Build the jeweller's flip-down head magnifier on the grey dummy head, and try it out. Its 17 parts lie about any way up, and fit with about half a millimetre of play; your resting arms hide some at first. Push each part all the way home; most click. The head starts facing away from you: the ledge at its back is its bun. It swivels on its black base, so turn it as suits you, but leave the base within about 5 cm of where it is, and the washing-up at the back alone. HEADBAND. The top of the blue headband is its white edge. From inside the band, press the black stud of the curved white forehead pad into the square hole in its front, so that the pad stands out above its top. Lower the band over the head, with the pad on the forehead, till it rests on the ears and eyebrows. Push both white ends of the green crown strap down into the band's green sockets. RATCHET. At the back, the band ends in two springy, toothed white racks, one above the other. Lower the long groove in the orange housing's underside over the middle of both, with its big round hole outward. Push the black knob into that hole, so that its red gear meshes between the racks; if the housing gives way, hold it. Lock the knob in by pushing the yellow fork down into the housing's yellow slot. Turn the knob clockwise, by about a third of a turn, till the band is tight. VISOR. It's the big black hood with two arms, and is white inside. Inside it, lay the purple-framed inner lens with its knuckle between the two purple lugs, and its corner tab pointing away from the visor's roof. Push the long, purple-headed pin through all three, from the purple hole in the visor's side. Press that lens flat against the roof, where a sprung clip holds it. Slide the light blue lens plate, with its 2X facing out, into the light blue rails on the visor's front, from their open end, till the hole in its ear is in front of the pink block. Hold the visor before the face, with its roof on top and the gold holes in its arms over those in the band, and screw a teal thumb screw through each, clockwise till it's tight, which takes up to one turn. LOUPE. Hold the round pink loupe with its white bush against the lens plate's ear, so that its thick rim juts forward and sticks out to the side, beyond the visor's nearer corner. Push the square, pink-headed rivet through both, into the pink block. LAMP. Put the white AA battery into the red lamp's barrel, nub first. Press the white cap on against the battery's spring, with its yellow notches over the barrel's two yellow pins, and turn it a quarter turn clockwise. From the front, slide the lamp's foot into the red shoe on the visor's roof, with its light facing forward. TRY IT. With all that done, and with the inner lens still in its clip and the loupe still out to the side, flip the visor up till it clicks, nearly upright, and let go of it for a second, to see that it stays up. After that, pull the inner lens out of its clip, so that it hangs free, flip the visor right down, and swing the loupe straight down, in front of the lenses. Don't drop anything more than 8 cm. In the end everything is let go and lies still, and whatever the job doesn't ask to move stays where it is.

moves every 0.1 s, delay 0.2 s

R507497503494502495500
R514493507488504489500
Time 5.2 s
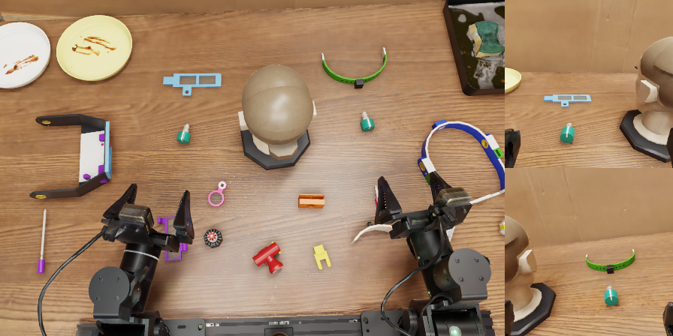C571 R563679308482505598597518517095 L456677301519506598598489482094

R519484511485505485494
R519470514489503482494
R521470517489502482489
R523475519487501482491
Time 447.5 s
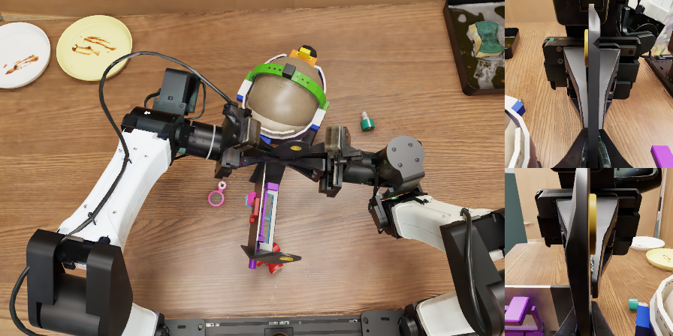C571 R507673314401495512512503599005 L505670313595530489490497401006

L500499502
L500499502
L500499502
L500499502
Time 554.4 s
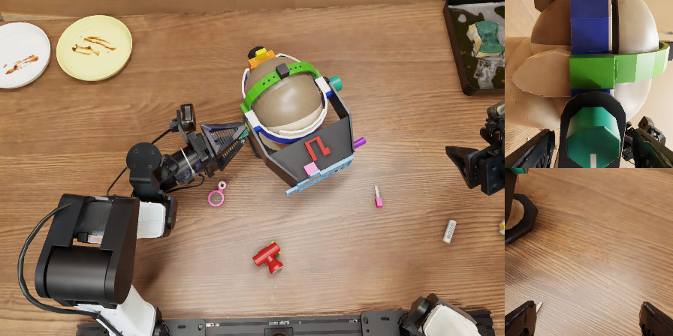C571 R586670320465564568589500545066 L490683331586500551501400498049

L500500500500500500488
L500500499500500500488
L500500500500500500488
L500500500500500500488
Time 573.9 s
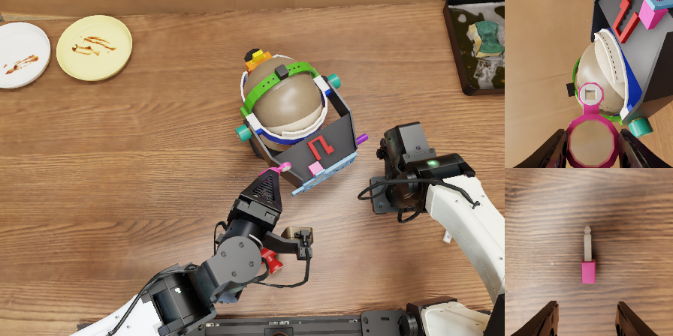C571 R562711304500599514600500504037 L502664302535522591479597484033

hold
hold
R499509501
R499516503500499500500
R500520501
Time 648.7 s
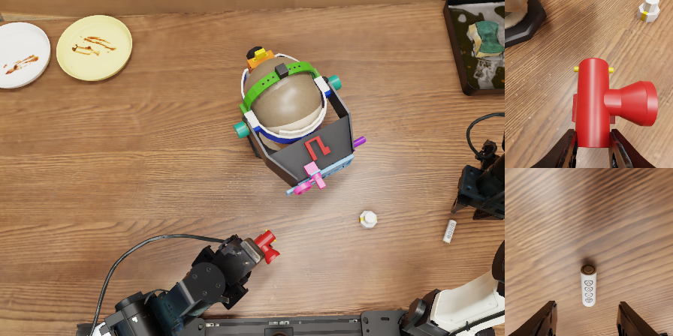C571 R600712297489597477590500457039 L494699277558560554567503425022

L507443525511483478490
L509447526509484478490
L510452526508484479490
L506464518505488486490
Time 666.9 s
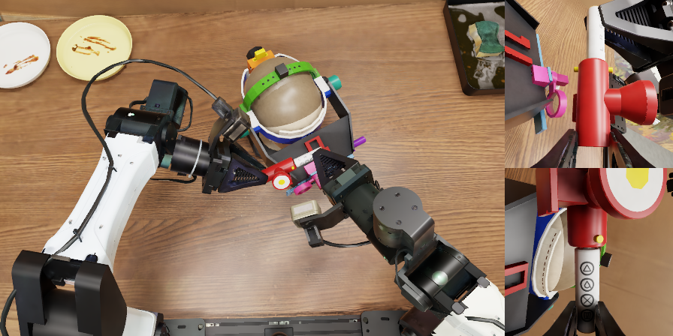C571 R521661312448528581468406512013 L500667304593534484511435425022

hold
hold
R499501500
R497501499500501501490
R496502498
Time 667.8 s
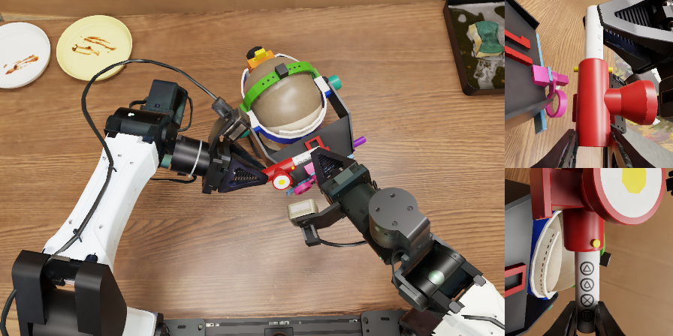C571 R521661313450527582468406512013 L500667304593534484511435425022

R497502498
R497503497
R497502497
R498502498
R498502498
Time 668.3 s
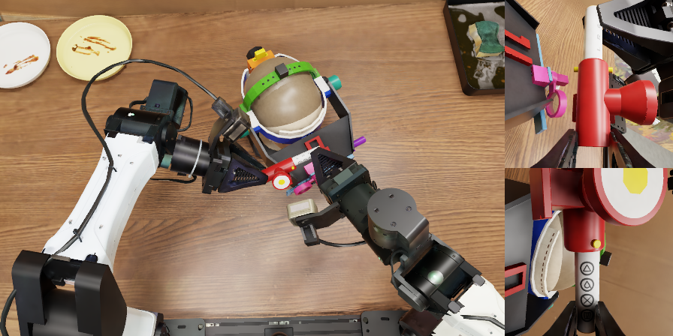C571 R521661313450527582468406512013 L500667304593534484511435425022

R498502498
R498502498
R498503498
R498502498
R498502498
R498502498
R499502499
R499502499
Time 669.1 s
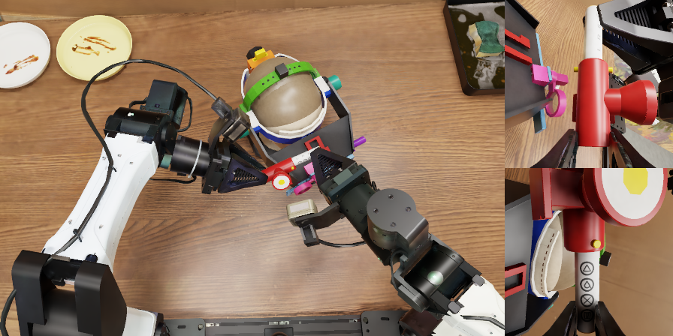C571 R520661313450527582468406512013 L500667304593533484511435425022

R499502499
R499502499
R499502499
R499502499
R500502499
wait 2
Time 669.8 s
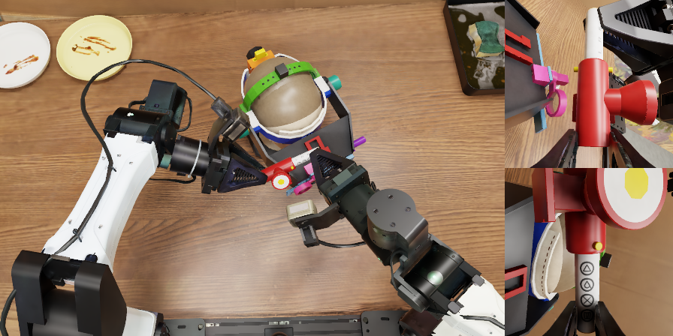C571 R520661312450527582469406512013 L500667304593533484511435425022

R502501501
R502501501
R501501501
R499501501500500500490
R496501500
R494502499
R493502498
R494502498
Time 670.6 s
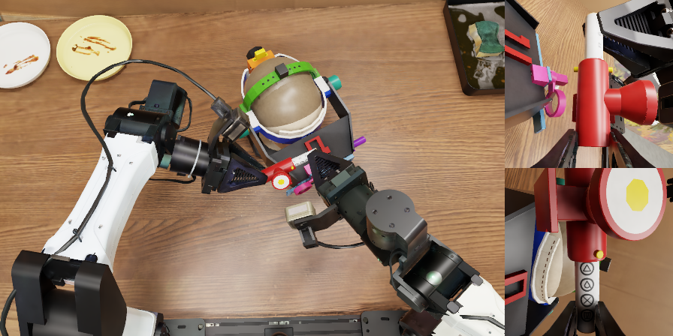C571 R519662312448527581469406511013 L500667304593533484511434425022

R493503498
R493503498
R493503499
R493503499
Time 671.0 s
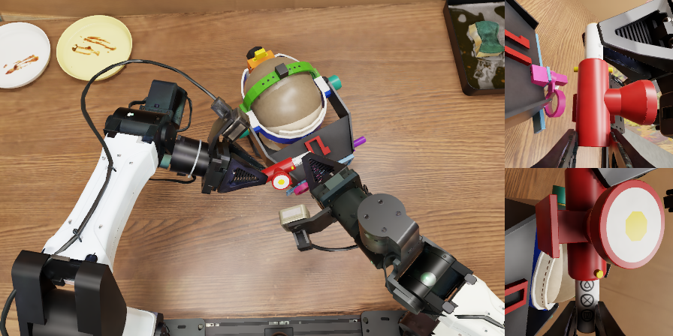C571 R517662311448527581469406511013 L500667304593533484511434425022

R493503499
R496502500
hold
hold
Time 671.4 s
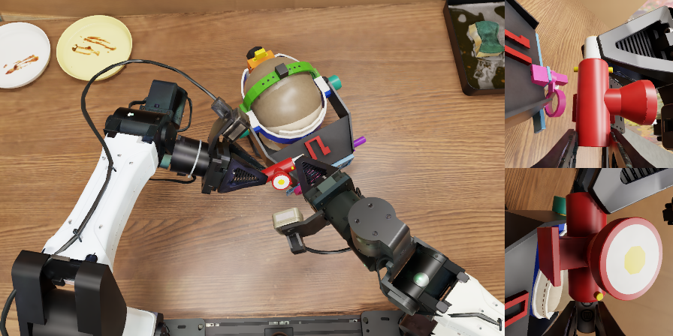C571 R514663310447527581469406511013 L500667304593533484511434425022

hold
hold
hold
hold
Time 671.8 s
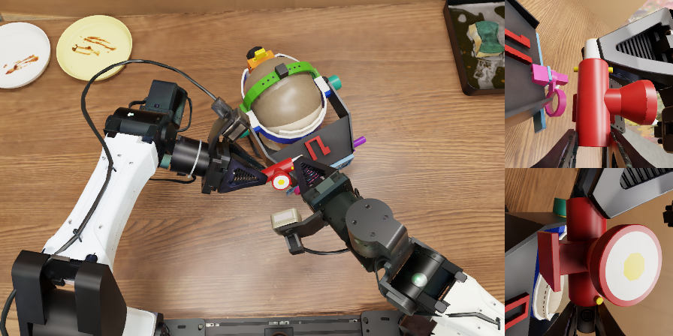C571 R514663310448527581469406511013 L500667304593534484511435425022

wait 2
R501499501500500500524
R501499500500500500524
R501499501500500500517
R501500501
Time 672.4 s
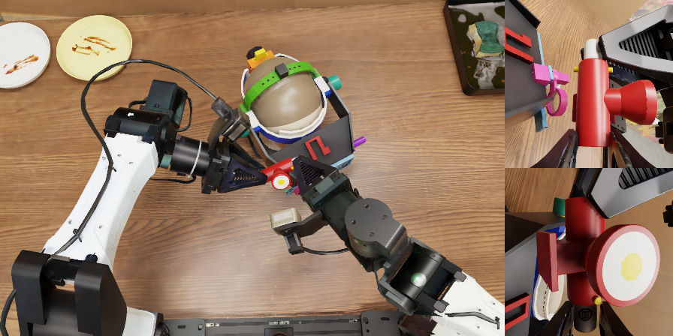C571 R514663310448527581469406512027 L500667304593534484511435425022

hold
hold
hold
hold
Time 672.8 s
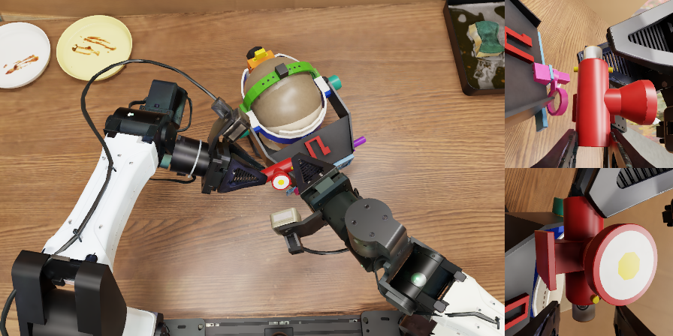C571 R514663310448527581469406511036 L500667304593534484511435425022

hold
hold
hold
hold
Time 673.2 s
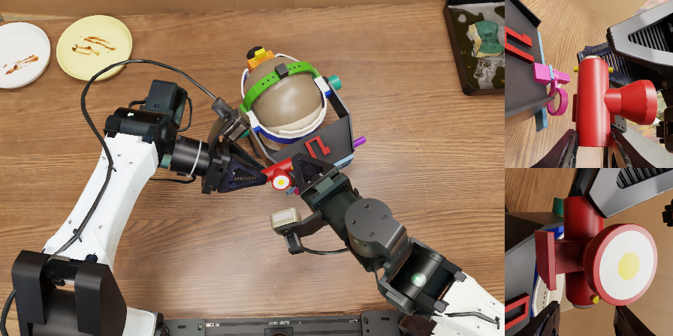C571 R514663310448527581469406511036 L500667304593534484511435425022

hold
R510496489499500498500
R519493477498501497500
R520485477
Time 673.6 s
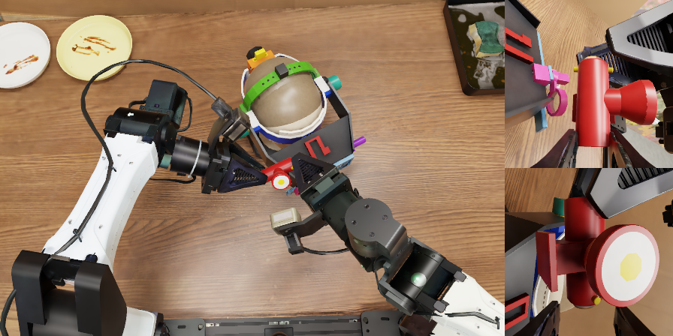C571 R514664310448529581468406513036 L500667304593534484511435425022

R514481489499503496500
R512489501494505489500
R513492507492506486500
R514496511491506485500
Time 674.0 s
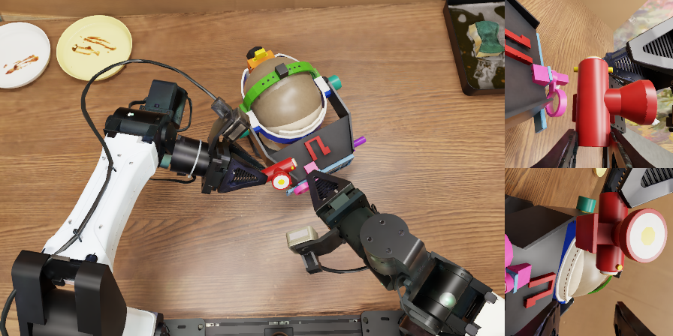C571 R520664303449535579462409516036 L500667304593534484511435425022

R517502511490506484500
R518506510490505484500
R518512507489504484505 L499501501508501498490
R519513505489503485505 L499502503515502497490
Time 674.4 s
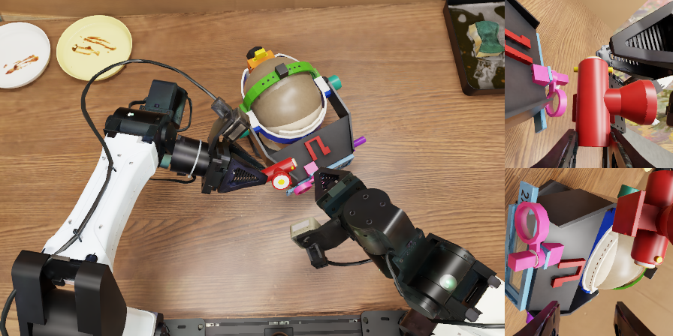C571 R525668304464559573444424534036 L500667304593534484511435425022

R519517503488502485500 L499503502521504496490
R519520501487502485500 L498503498522505495490
R520524499485501486500 L497502498524505495490
R521526498485501486500 L497500498526505495490
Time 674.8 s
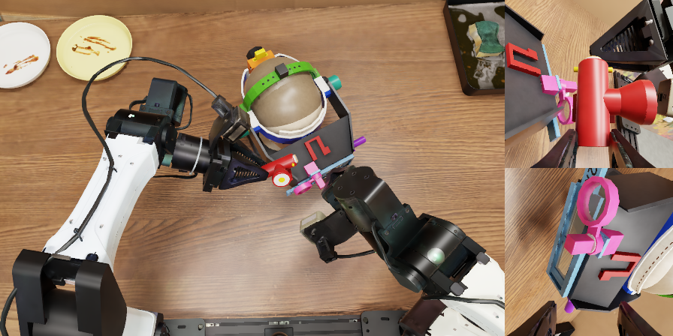C571 R532676305482575563433443548040 L500668306594533487507446416022

R521527496484501487500 L496499498526504495490
R520528494484501488500 L496499498526504496490
R513518496489500492500 L496499497519503497490
R513520494490500493500 L496500496518503497490
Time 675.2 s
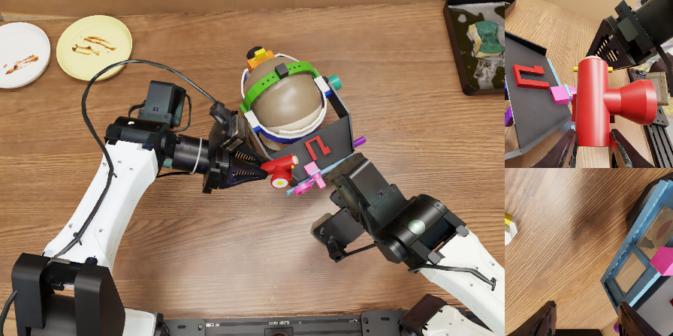C571 R540687303498588547428466560040 L500669307595531490501469405022

R516525490488500492500 L497500497518503497490
R518528488487500491500 L497500497517503497490
R518530485486500491500 L497499497515502498490
R516527485488500493500 L496500496513502498490
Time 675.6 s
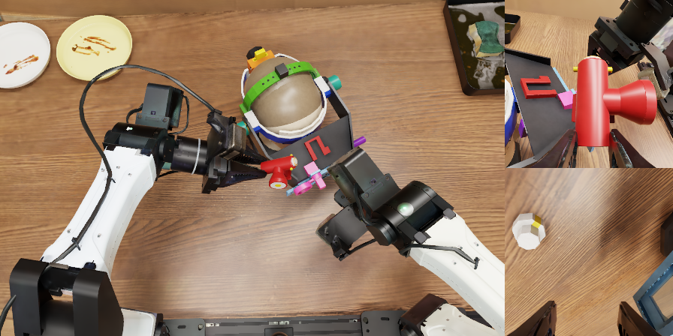C571 R544694302506593537427478565040 L500669308595530493497486401022

R515524486489499494500 L496499496511501499490
R513521487491499494500 L496500496510501499490
R511518488492499495500 L497499496509501499490
R510516489493499496500 L497500496507501499490
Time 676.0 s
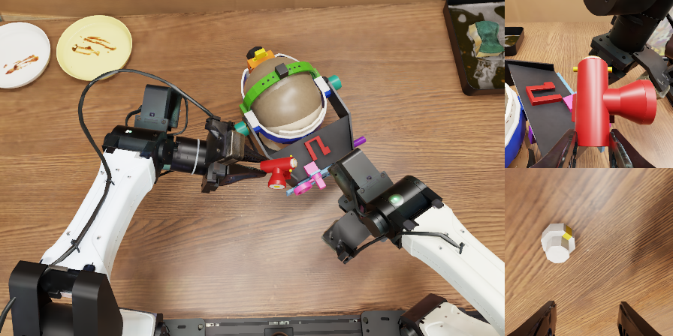C571 R548700299511595528427489568040 L500669308595529494495497400022

R510515490493499496500 L497500496507500499490
R509514491493499496500 L497500496506500499490
R508513491494499496500 L496500496504500500490
R507510492495499497500 L496500497511501499490
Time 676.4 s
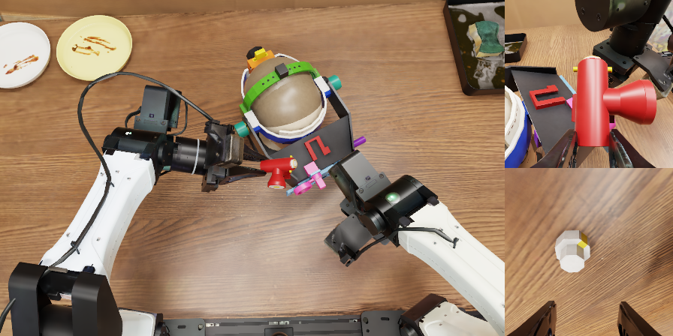C571 R550703298514596523427494569040 L500669308596529495493504400022

R506508493496499498500 L496500498518502498490
R505507494497499498500 L496500498523503497490
R505507494497499498500 L496500497524503497490
R505506494497498498500 L496499496525504497490
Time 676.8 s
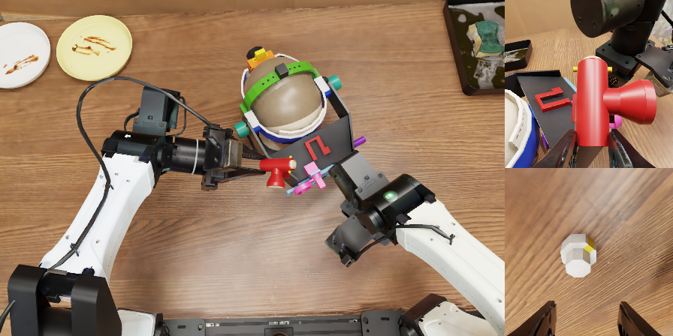C571 R551705297515597521428497569040 L500669309596528497492516402022

R505506495497498498500 L495500496526504498490
R504505496497499498500 L496500496519502499490
R502503498 L496500496512501499490
R501502498 L497500495505500500490
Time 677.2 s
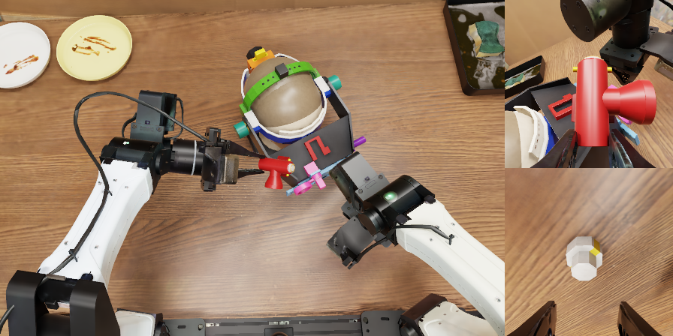C571 R552706296516597519427499568040 L499669309597526499489540409022

L497501496
L497501496
L497501496
L498501497
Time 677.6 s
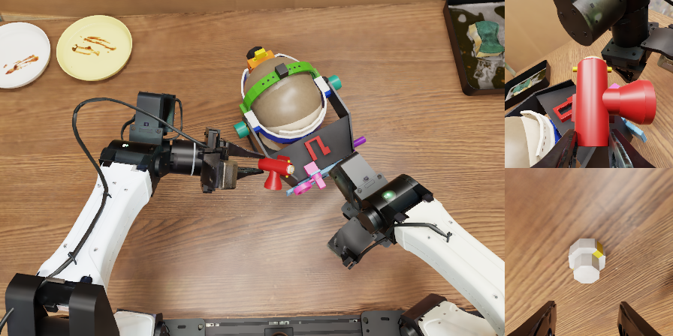C571 R552707296517597518427500568040 L499669309597525500488546412022

L499501498
hold
hold
hold
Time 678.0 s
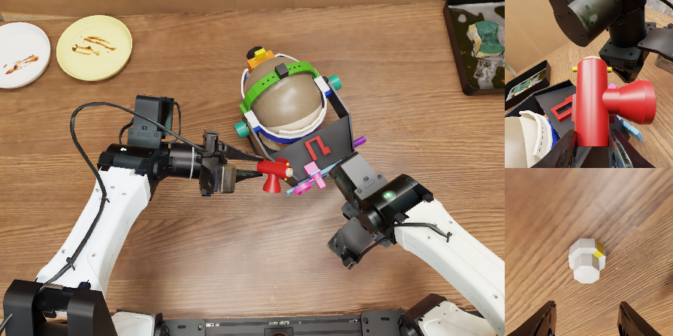C571 R552707296517597518427500568040 L499669308597525500488547412022

hold
R502509501
R503516502501500500500
R504519501
R504516501
R503512502
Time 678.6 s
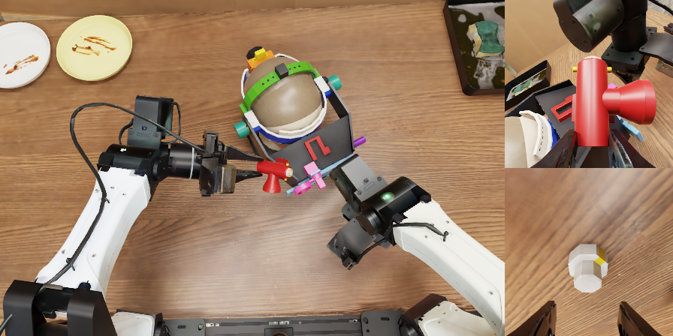C571 R553710296517597518427500568040 L498669308597525500488547412022

R502510502
R502509502
R502508502
R502508502
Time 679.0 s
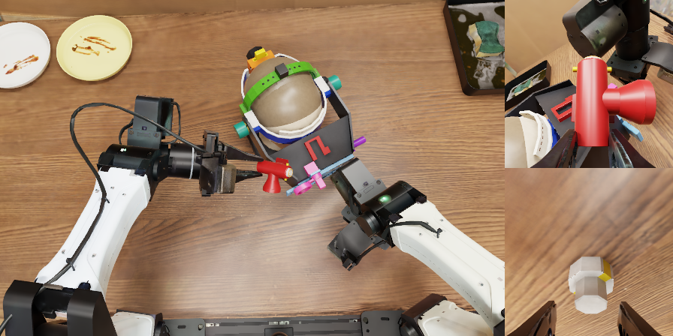C571 R553714296517597518427500568040 L498669308597525500488547412022

R502508502
R501505502
R501502501
R500500502
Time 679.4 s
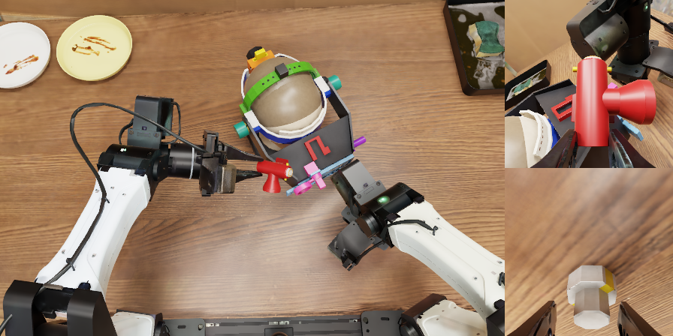C571 R554718296517597518427500568040 L498669308597525501488547412022

R500500502
R500500502
R500500502
hold
hold
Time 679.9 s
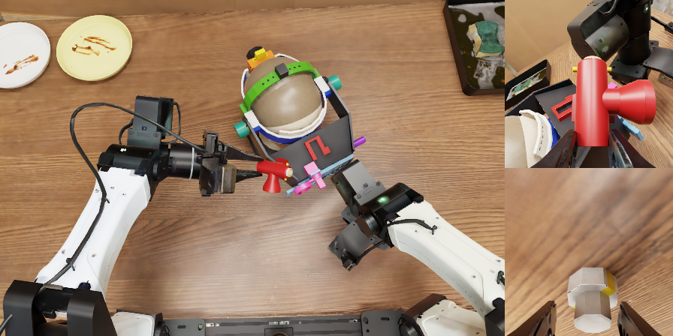C571 R554718296517597518427500568040 L498669308597525501488547412022

hold
R500500502
R500501504
R500501503
R500500503
R499498502
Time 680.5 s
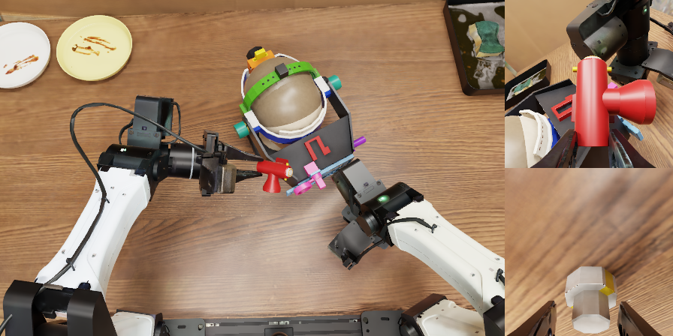C571 R554718297517597518427500568040 L498669308597525501488547412022

R499498502
R499498502
R499498502
R499498502
R499498502
R499498502
R499499502
R499499502
R499498502
R499498502
R499499502
R499499502
R499499502
R499499501
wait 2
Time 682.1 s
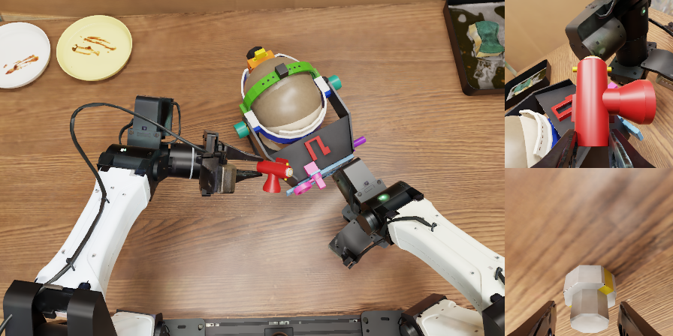C571 R554718297517597518427500568040 L498669308597525501488547412022

hold
R500500500501499500460
R500500500501499500460
R500500500501499500480
R500500499500500500480
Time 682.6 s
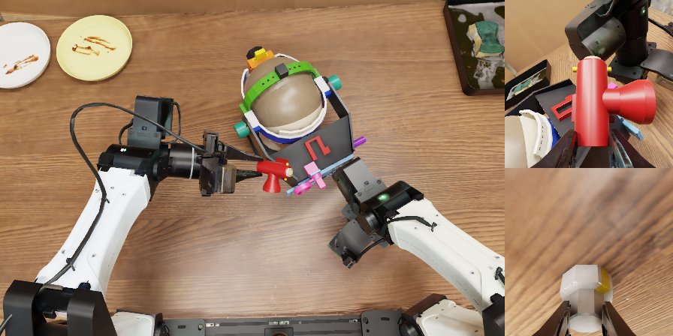C571 R554718297517597518427500568021 L498669308597525501488547412022

R500500499500500500480
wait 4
R498485500500501502490 L501497500503496502490
R496470501499503504490 L502495500505493504490
R493462505501503505490 L503495498504491506490
R486460512501508512490 L503499500502487505490
R484463509497513516490 L505504501502484504490
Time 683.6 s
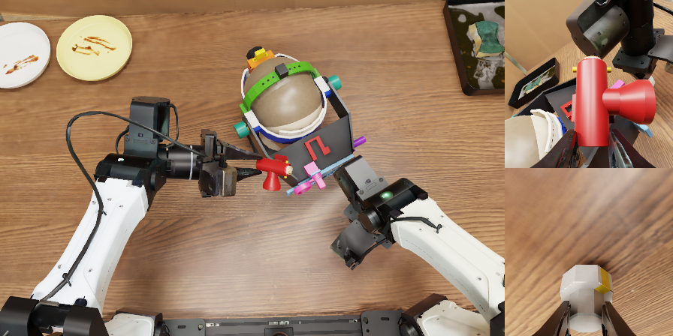C571 R554713296517597516427502568021 L498667309596526507492554416022

R481463509495516520490 L504508500500482501490
R478464507495516523490 L503509501499480498490
R477466505494517524490 L500511500498480494490
R477466504493517524490 L498513500497481491490
